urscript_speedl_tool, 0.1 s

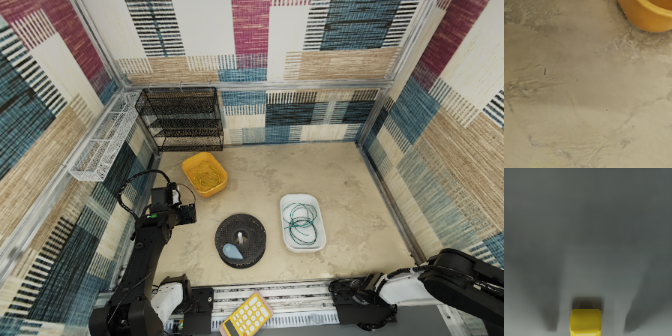R 497 848 -63, -20 98 -5, 25 0 -97, 35. L -289 730 375, -8 83 54, 99 1 14, 92. Camera 869, -2 78 63, 100 2 0

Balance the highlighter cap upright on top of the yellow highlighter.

speedl(in_tool([0.000, 0.000, 0.000, 0.00, 0.00, 0.00]), a=5) # right
rq_move(155) # right
speedl(in_tool([0.000, 0.000, 0.000, 0.00, 0.00, 0.00]), a=5) # left
rq_move(0) # left
